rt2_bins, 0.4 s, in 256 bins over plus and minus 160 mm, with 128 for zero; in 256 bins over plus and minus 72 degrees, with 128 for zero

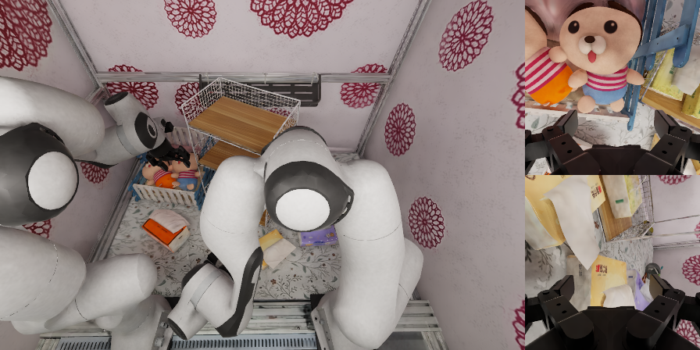R 189 -21 78, 75 -52 -42, 24 -37 90, 85. L 473 264 208, 11 -22 -97, 0 -98 22, 85. Camera -140 -48 878, 65 -2 -76, -2 -100 1

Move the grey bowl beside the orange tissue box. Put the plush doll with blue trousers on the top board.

0 130 125 141 129 127 127 1 128 128 128 128 128 128 0
